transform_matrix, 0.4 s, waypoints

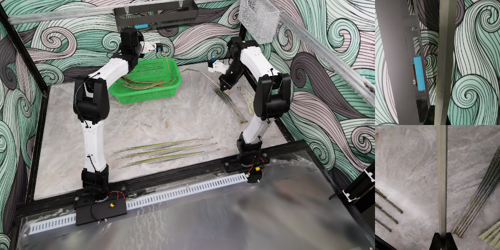R 275 -280 195, 26 21 -94, 61 -79 -1, 6. L 560 37 321, 95 -27 -17, -15 11 -98, 3. Camera -509 94 929, 63 -17 -75, -26 -97 0
right matrix: 0.746 0.614 0.260 0.275 0.576 -0.790 0.211 -0.280 0.334 -0.008 -0.942 0.195; gripper: 0.006
left matrix: -0.280 -0.147 0.949 0.560 -0.958 0.110 -0.266 0.037 -0.066 -0.983 -0.171 0.321; gripper: 0.003

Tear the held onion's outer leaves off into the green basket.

right matrix: 0.896 0.395 0.204 0.276 0.377 -0.918 0.121 -0.312 0.235 -0.031 -0.971 0.163; gripper: 0.003
left matrix: -0.187 -0.255 0.949 0.582 -0.968 0.210 -0.134 0.027 -0.165 -0.944 -0.287 0.253; gripper: 0.002
